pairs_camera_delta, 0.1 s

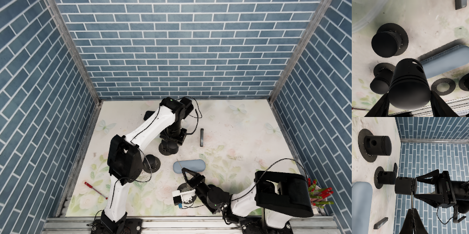R 39 229 780, -61 -57 55, -9 -64 -76, 2. L -12 115 850, -3 61 80, 93 31 -21, 56. Camera 889, 0 -64 -77

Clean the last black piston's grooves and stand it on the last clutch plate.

R: position x=-1 y=-27 z=+4 rotation rx=+1.5 ry=+10.4 rz=+18.0 grip=-2 | L: position x=+6 y=-3 z=-2 rotation rx=-3.3 ry=+15.0 rz=+16.9 grip=-41
